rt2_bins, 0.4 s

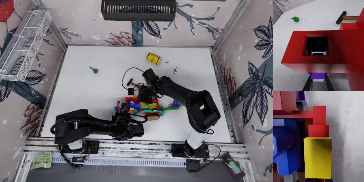R 269 -13 68, -5 54 -84, 100 9 0, 12. L 198 102 63, 84 26 -47, 10 -94 -33, 18. Camera -100 -22 908, 45 3 -89, 4 -100 -1

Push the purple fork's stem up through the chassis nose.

0 128 128 128 128 128 128 255 128 128 127 129 128 128 255
